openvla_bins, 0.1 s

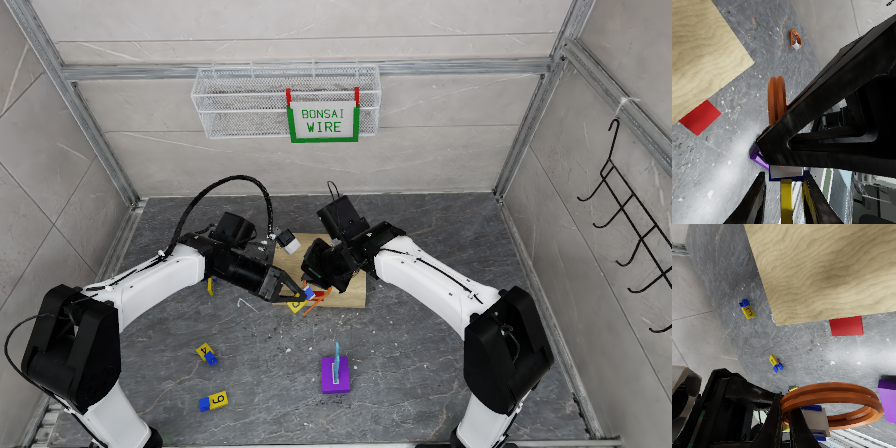R -60 110 818, -58 36 73, 73 62 28, 7. L -81 149 808, 85 43 31, 38 -9 -92, 29. Camera 885, -1 -65 -76

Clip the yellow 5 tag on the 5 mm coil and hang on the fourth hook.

128 128 127 128 128 128 0 128 128 128 128 128 128 80
